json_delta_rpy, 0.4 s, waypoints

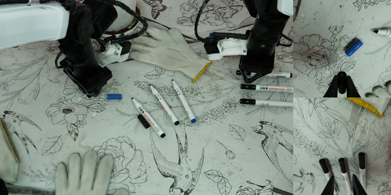R 353 -212 57, -5 -2 -100, 98 -19 -4, 29. L 285 147 53, 0 -6 -100, -68 -73 5, 13. Camera -108 -5 703, 51 4 -86, 7 -100 0

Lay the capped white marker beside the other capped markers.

{"right": {"position": {"x": -53.7, "y": 93.2, "z": 6.8}, "rotation": {"roll": 0.5, "pitch": -2.3, "yaw": -19.4}, "grip": 0.30}, "left": {"position": {"x": -65.3, "y": -7.0, "z": 30.8}, "rotation": {"roll": -19.0, "pitch": 5.5, "yaw": 25.8}, "grip": 0.00}}
